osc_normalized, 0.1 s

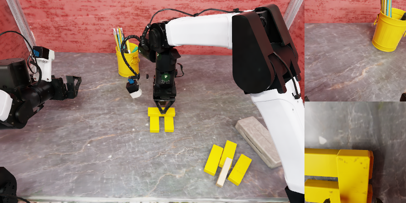R 337 -29 50, -9 0 -100, 100 1 -9, 41. L 380 285 117, 93 -22 -30, -20 -97 11, 90. Camera -123 14 495, 73 -1 -68, 0 -100 2

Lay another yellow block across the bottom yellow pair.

[-0.020, -0.036, 0.029, -0.003, 0.000, -0.117, 0.07, 0.000, 0.000, 0.000, 0.000, 0.000, 0.000, -1.00]
